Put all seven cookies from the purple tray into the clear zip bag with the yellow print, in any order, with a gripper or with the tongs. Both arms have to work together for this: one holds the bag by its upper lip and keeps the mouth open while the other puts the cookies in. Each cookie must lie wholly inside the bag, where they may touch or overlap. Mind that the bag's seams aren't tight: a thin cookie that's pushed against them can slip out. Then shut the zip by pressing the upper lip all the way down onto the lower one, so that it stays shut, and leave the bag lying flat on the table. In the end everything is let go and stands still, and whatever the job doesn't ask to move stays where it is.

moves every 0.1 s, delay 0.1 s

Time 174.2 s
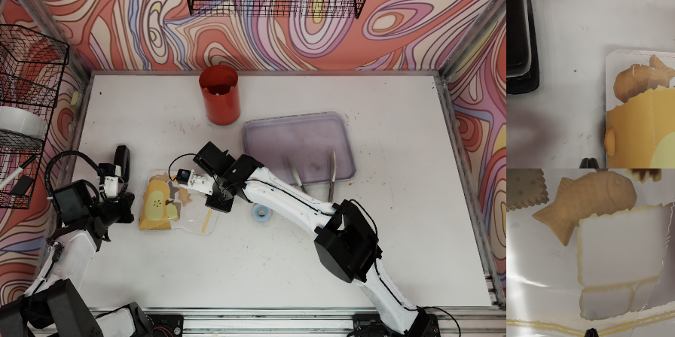C567 R470720321464593507522501598000 L417714321518575564598484491000

R525446500 L485479458493499516500
R521444502503500502500 L489498472491499510500
R516447506504500504500 L490509485491498505500
R512454505504499505500 L488507492493498504500
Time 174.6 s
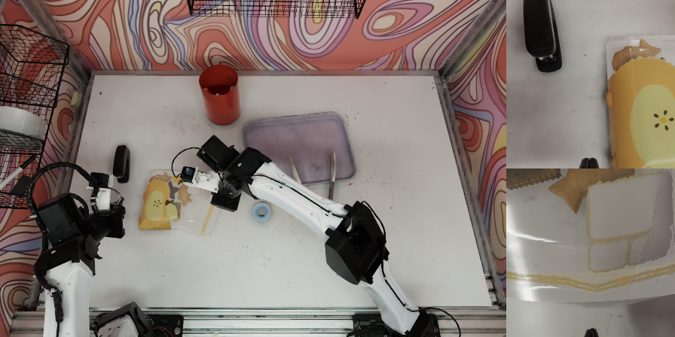C567 R476713320468595504522503597000 L415705311509576564599497489000

R510461504504499505500 L487501496497497505500
R508463503504499505500 L487499499498497505500
R507463502503499505500 L489498500499498504500
R508465501503499504500 L493497501
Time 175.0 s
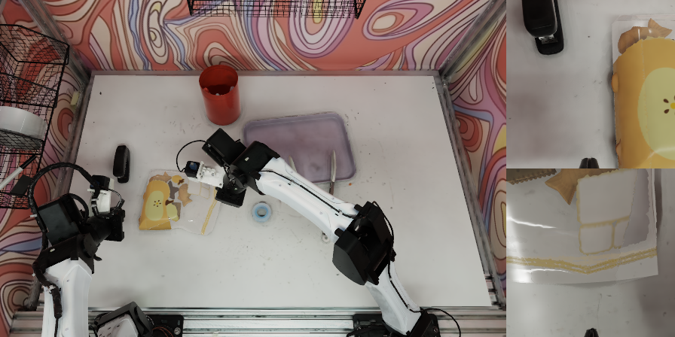C567 R478709321467594505523502597000 L414707310508579560599498490000

R508466501503499504500 L496499501
R506466502503499505500
R503466502504499506500
R502467503504499506500
